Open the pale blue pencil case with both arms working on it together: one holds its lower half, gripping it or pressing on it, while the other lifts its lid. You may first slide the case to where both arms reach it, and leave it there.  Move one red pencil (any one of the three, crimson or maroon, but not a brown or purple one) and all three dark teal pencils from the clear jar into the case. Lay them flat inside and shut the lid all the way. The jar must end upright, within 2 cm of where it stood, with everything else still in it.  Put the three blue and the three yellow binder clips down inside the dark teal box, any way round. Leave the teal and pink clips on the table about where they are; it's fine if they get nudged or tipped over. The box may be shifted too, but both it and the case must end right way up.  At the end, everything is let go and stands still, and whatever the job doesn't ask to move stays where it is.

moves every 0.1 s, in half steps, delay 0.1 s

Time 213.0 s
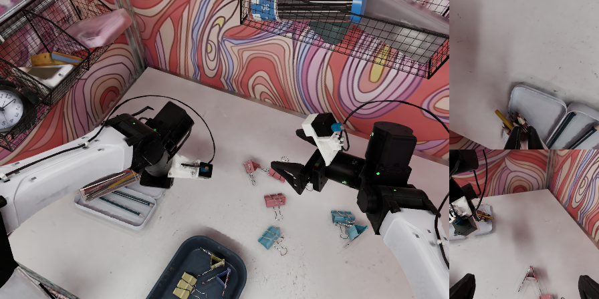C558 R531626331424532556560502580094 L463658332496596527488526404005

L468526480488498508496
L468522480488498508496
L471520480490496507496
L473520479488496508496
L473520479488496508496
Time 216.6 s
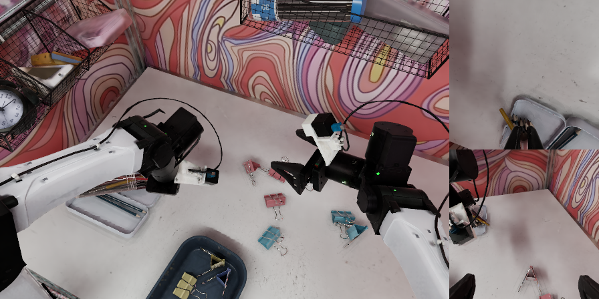C558 R531626331424532556560502580094 L467659328495598521490520403005

L504502510504502507496
L504502510504502507496
L502502511504502507496
L502502511504502507496
L502500511504502507496
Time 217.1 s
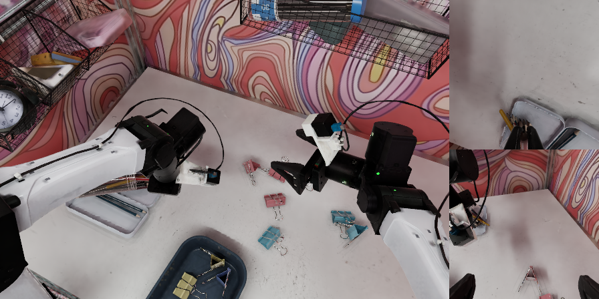C558 R531626331424532556560502580094 L467659328495598520490520403005

L500498508504502504496
L498496507
L497498506
hold
hold
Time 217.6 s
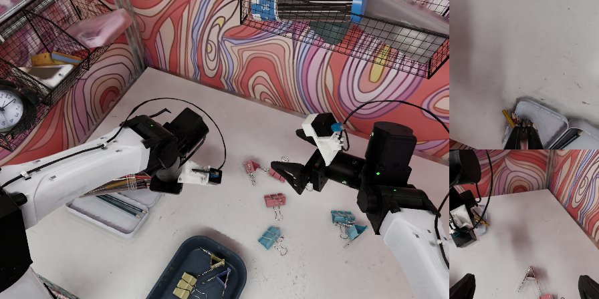C558 R531626331424532556560502580094 L468660328493597522489521403005

hold
hold
hold
hold
hold
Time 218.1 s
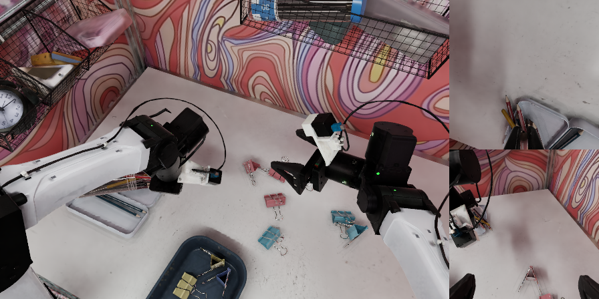C558 R531626331424532556560502580094 L468660329493597522488521403005

hold
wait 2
L517496495
L534490493
L549490491
L555494486
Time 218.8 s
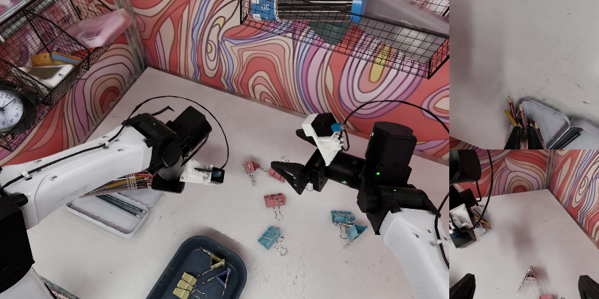C558 R531626331424532556560502580094 L471658329493597523487522403005

L550498481
L548498481497494503496
L549498477497494503496
L550500471497494503496
L551504467497494503496
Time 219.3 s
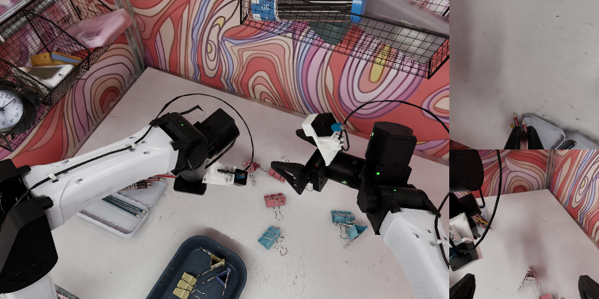C558 R531626331424532556560502580094 L483656327495597523486522404005

L553506466497494503496
L526504452494498505496
L503500438490502507496
L471494424485508508496
L453488416484510506496
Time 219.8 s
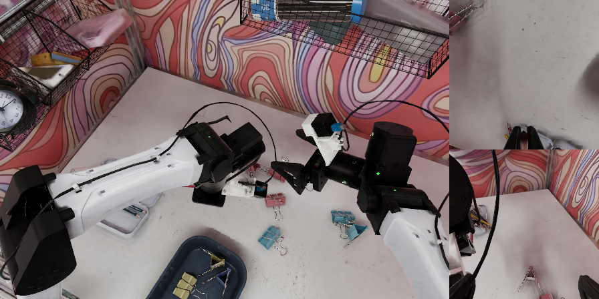C558 R531626331424532556560502580094 L491656319494597521483520404005

L438482416483514505496
L435478422483518502496
L427492434483522502496
L419504444481522503496
L422510452481522503496
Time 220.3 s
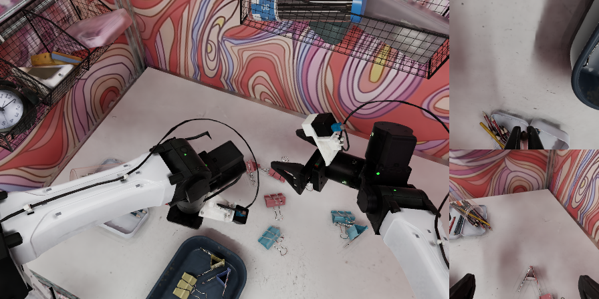C558 R531626331424532556560502580094 L480654306491599514473511404005

L431508463483518502496
L442506469486516499496
L462504475487512498496
L469502477490510498496
L470504479490508498496
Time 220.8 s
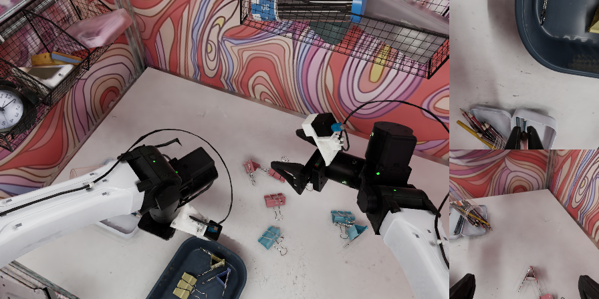C558 R531626331424532556560502580094 L468655301489599507463503407005

L467504476490508498496
L470502479492506500496
L474502480493506498496
L476504479492504500496
L473504479492504500496
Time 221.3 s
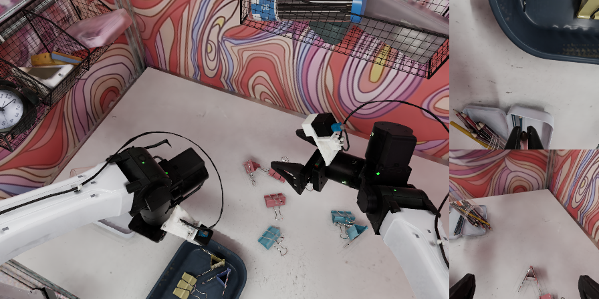C558 R531626331424532556560502580094 L464656299489599505459500409005

L474504480492504500496
L480502481492502500496
L484502482493502498496
L488502484493500498496
L488502484493500498496
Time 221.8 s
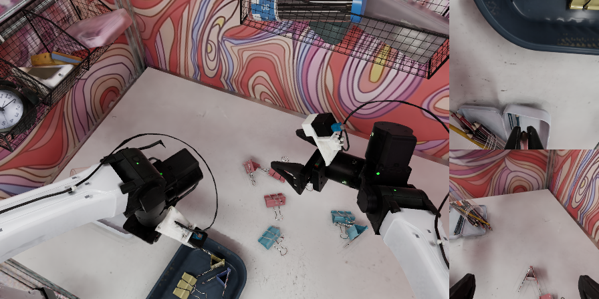C558 R531626331424532556560502580094 L462656299488599504457499410005

L488500484493498498496
L488500484493498498496
L491500487
L493500490
L497502494
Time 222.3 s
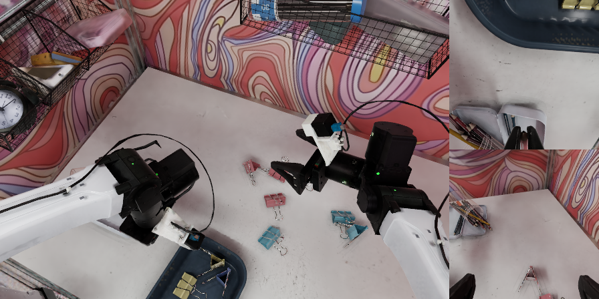C558 R531626331424532556560502580094 L461656297489599502457497410005

L497502497
hold
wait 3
L487510504499498499496
L474522507497494497496
L465528512497494497496
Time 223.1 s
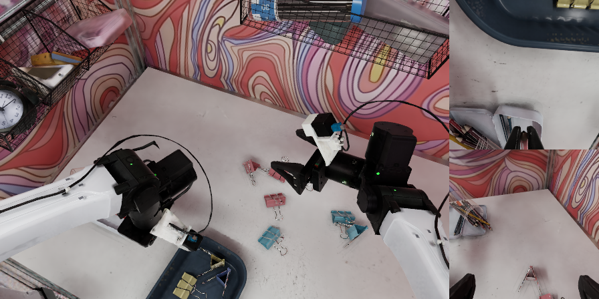C558 R531626331424532556560502580094 L459657296489599499459495409005

L469526517499494496496
L473520521
L473516524503502497496
L470514524506504500496
L470514524507506502496
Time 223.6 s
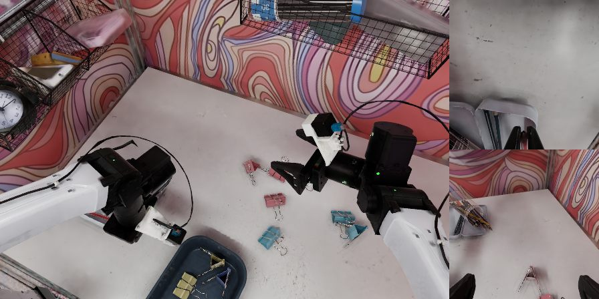C558 R531626331424532556560502580094 L450662298489599496463492407005

L468516524508506506496
L469516525510504508496
L478512523510504508496
L486516521511504509496
L492516518512504511496
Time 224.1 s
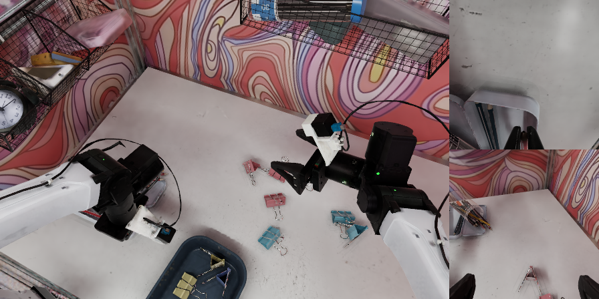C558 R531626331424532556560502580094 L444665300486599497463492408005

L494520514511504512496
L494520514509502513496
L495522513511502515496
L497524511509502516496
L497524508508500515496
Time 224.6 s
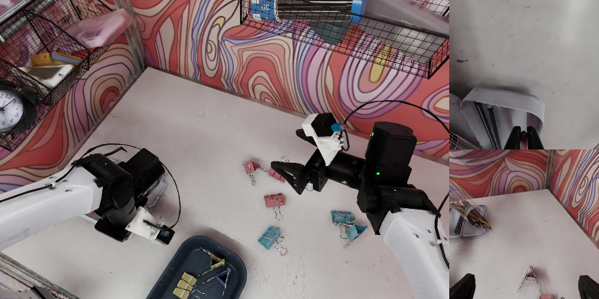C558 R531626331424532556560502580094 L442667301481598501462494408005

L498518510507500510496
L498512510505498509496
L500510508504500507496
L501510507503500506496
L503508506503500506496
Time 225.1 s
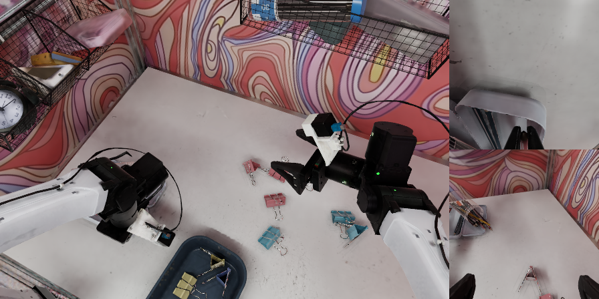C558 R531626331424532556560502580094 L442669302478598503462494408005

L503508506503500506496
L503506506
L503502506
L503500506
L501498504
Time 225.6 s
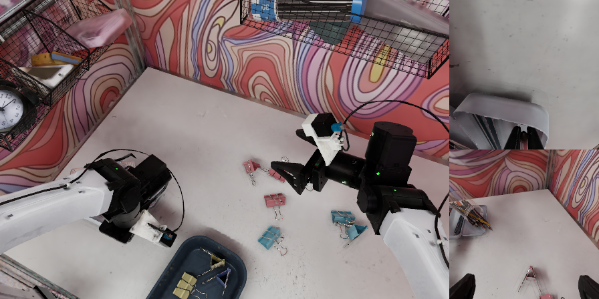C558 R531626331424532556560502580094 L442670302476597503462493408005

hold
hold
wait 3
L501498501501500499514
L501496501500500500505
L500488500
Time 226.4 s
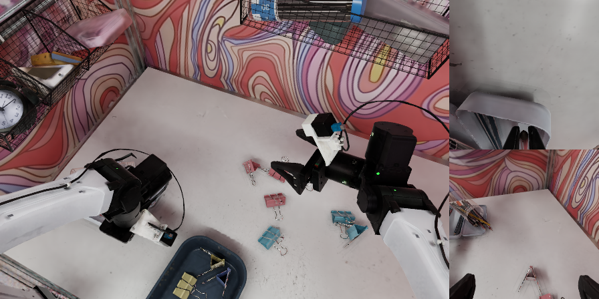C558 R531626331424532556560502580094 L442670302476597504462494408010

L500478500
L497448497
L496418493
L495428491
L489454485
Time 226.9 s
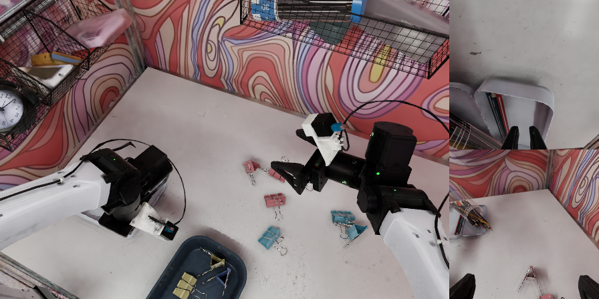C558 R531626331424532556560502580094 L444663305477597505462496408009

L484486477496500504500
L485496481496500504500
L489498485
L491498487
L492498488
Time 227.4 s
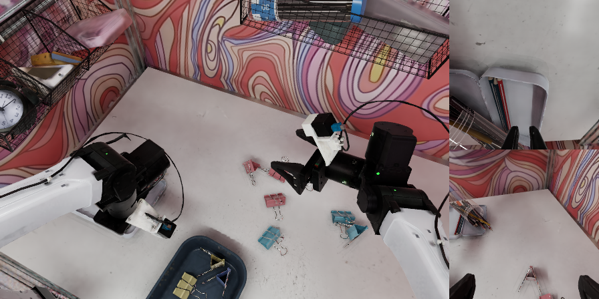C558 R531626331424532556560502580094 L443659304476597505462495408009

L495500491
L497502494
hold
hold
hold
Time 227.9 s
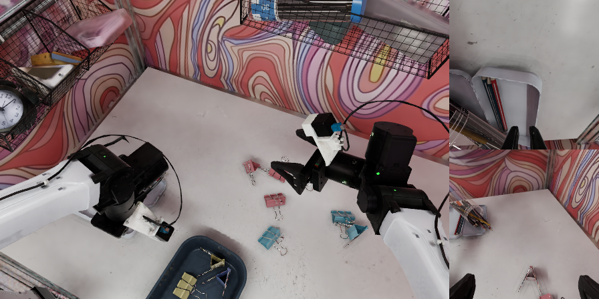C558 R531626331424532556560502580094 L442659302476597504462494408009

hold
L500458506500498500540
L499416511500496500540
L498418534506482500540
L490444549510468502540
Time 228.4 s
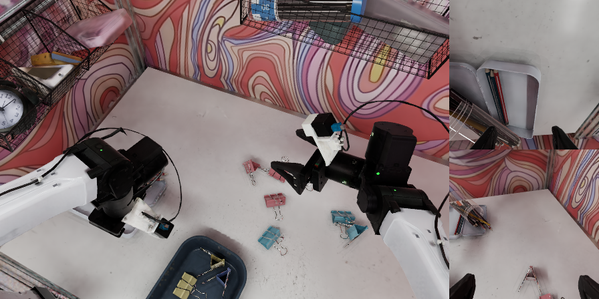C558 R531626331424532556560502580094 L443653304476597505462496407053

L480482553508456506535
L477502561508450509516
L484506571510448508500
L486504577514448506500
L490502558511462503500
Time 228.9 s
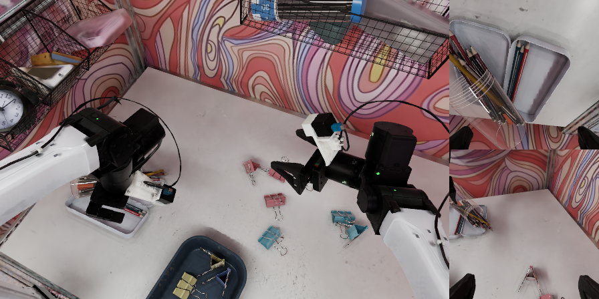C558 R531626331424532556560502580094 L441648314473596505487501401093

L490502552511466503500
L490502549511470503500
L492502556511468503500
L491506543508476503500
L491506538506478503500
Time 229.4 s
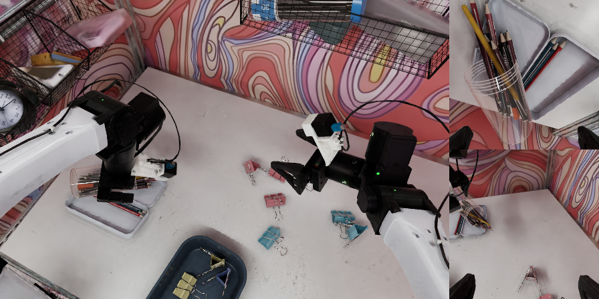C558 R531626331424532556560502580094 L440648323470595505507508401093

L493504534506480503500
L494504538507480502500
L493506534506482503500
L491506532506482503500
L491506532504482502500
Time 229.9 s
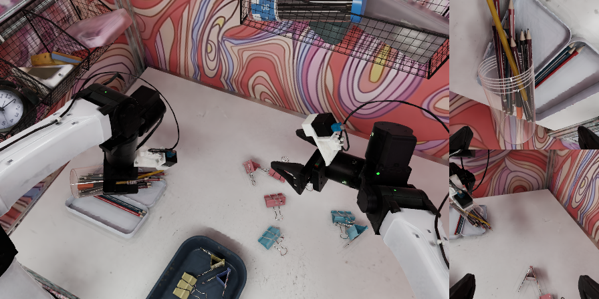C558 R531626331424532556560502580094 L439648327469595505517511402093

L491504532504484502500
L493504525503488503500
L493504519501492501500
L494506514500494503500
L494506514
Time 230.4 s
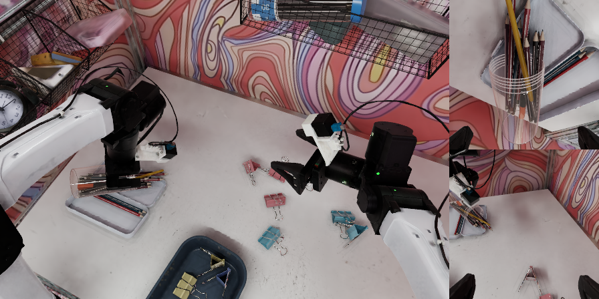C558 R531626331424532556560502580094 L439648330468595505523513404093

L494506514
L495506515
L495506513
L497504508
hold
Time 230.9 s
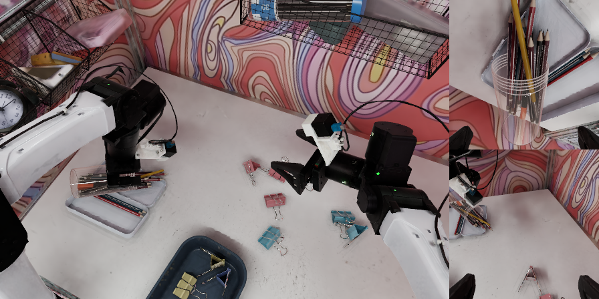C558 R531626331424532556560502580094 L438649331467594504525513404093

hold
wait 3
L491518502501502499500
L483534505501504499500
L476548503500506500500
L476548500500508500500
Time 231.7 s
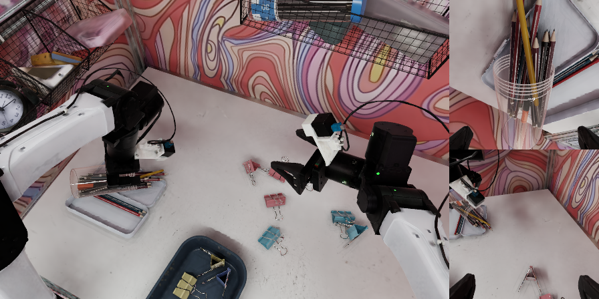C558 R531626331424532556560502580094 L436652332467594504526513404093

L483544505503508497500
L487542506503508497500
L494526505503506497500
L497524506503506497500
L494526503501506499500
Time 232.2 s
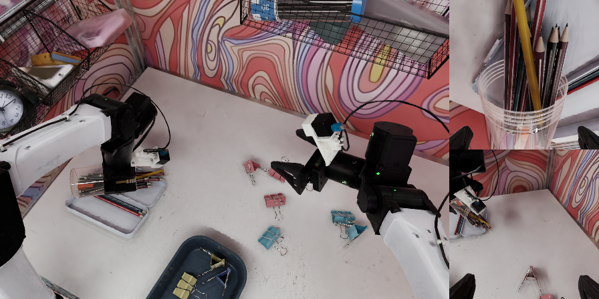C558 R531626331424532556560502580094 L432660332467594504525513404093

L492530497
L493524495
L494522497
L494522497
L492526494
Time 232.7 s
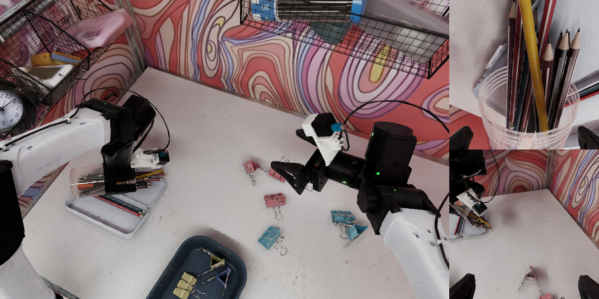C558 R531626331424532556560502580094 L432663333468594506525515404093

L492528494
L492528491
L493522493
L496516493
L497512494
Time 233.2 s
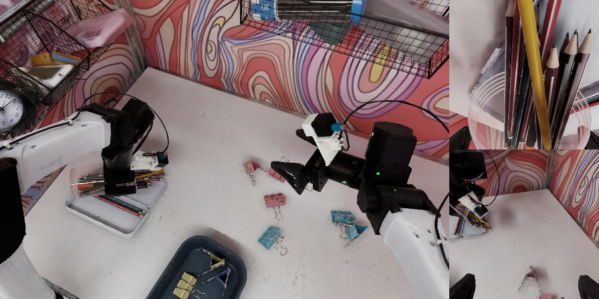C558 R531626331424532556560502580094 L430666334468594506525515404093

L498512491
L496510490
L498510489
L498508491
L499504496
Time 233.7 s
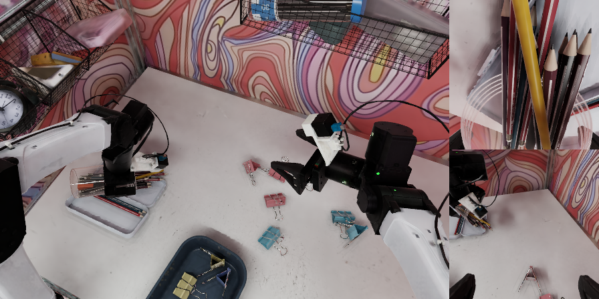C558 R531626331424532556560502580094 L430667333468594506523514404093

hold
hold
L500500497500500500474
L501500499500500500474
L501500499500500500486
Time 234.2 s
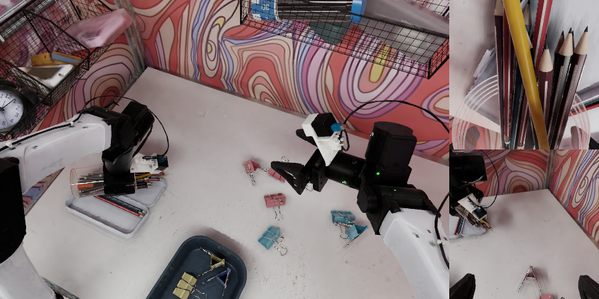C558 R531626331424532556560502580094 L430668333467594505523513403080

L501498499500500500490
L501498499500500500490
L501498499500500500490
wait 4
L499486499503500489490
L496474498507500478490
L493460498509500468490
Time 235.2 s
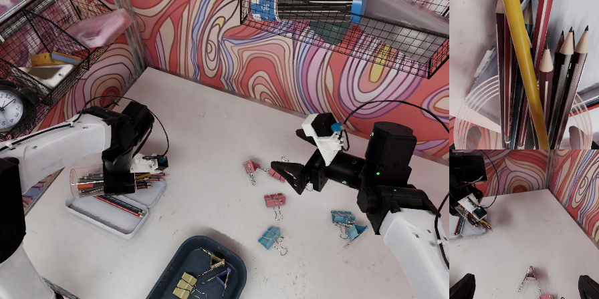C558 R531626331424532556560502580094 L430667332468595506522513403078

L494450500510500461490
L503436506513502458490
L513428505513504458490
L518420505515504457490
L518416502513506458490
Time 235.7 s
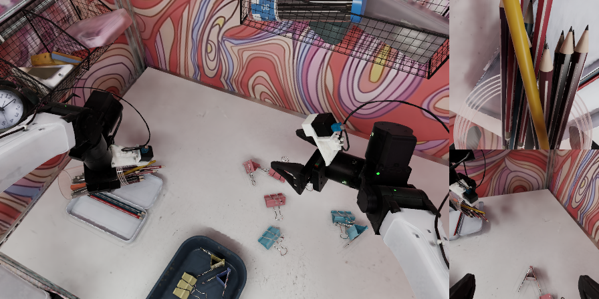C558 R531626331424532556560502580094 L427659331488599509528512405078

L528410510518504457490
L536404519522502456490
L561424534529496463490
L580444546534492472490
L588460555535486479490
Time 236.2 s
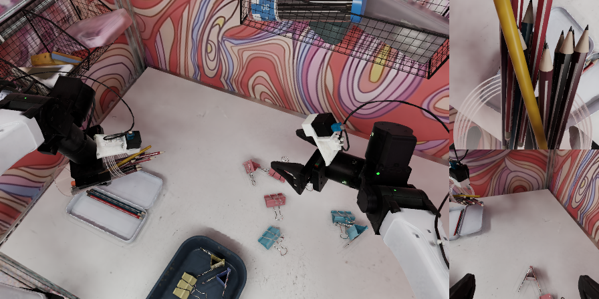C558 R531626331424532556560502580094 L430649331507599516532513406078

L597466566541482479490
L594470571543476480490
L577472570542474481490
L577470576545472478490
L579468582546472477490
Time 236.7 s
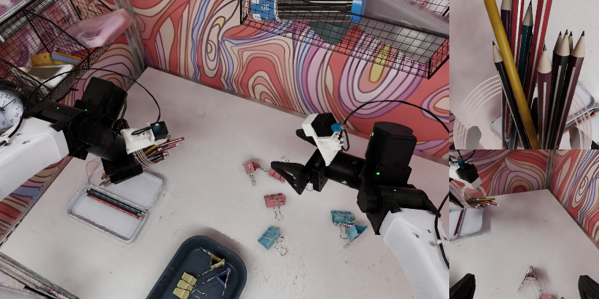C558 R531626331424532556560502580094 L446648338512594532540525412078

L571470576542476478490
L577470579542474472490
L578470583546472467490
L563470570540478472490
L569466573543478467490
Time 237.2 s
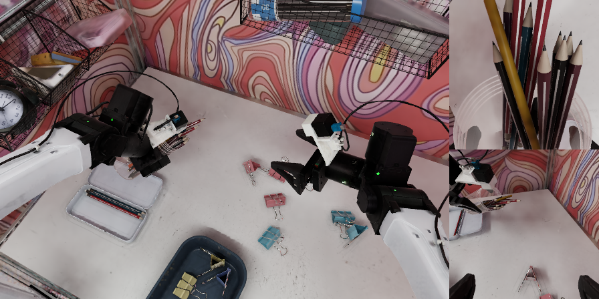C558 R531626331424532556560502580094 L458648346515586549553535423078

L573458577547476463490
L581458583550476454490
L584454583552476450490
L579446582551476446490
L577438582554476443490
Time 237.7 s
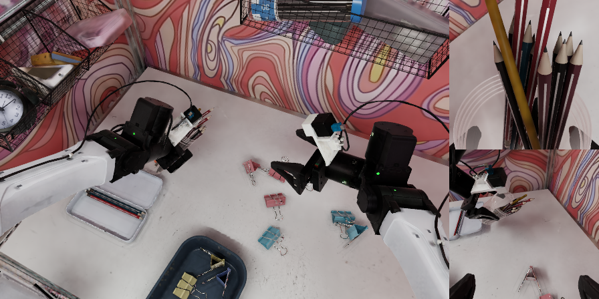C558 R531626331424532556560502580094 L469651354521574564566538435078

L574432579553480439490
L570430574551482437490
L564426571550484436490
L560422567548486437490
L551426554542490445490
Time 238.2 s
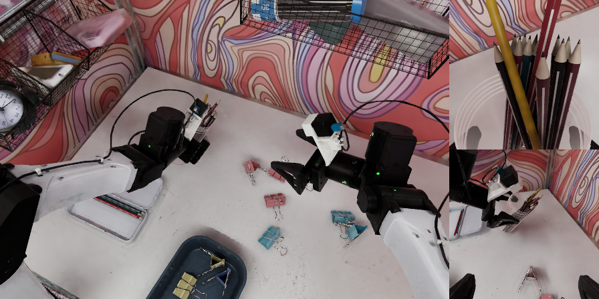C558 R531626331424532556560502580094 L479652363529555579581530450078

L546428545538492447490
L539430537535494447490
L537432534534496448490
L535432530534498451490
L534432529532498452490
